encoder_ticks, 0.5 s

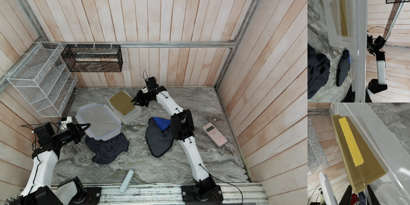R joints 25 147 137 -42 -45 56, 505 60 116, 9 82 -57, -23 -54 -81, 19. L joints 26 57 33 -13 66 -56, 282 271 203, 68 -68 -25, 18 -17 97, 8. Camera -122 -64 890, 63 -1 -78, -1 -100 0
2334,3721,3607,1565,1536,2689,19,2345,2698,2425,1900,2803,1416,8

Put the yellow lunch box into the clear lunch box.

2334,3713,3554,1619,1537,2690,0,2345,2698,2425,1900,2803,1416,0
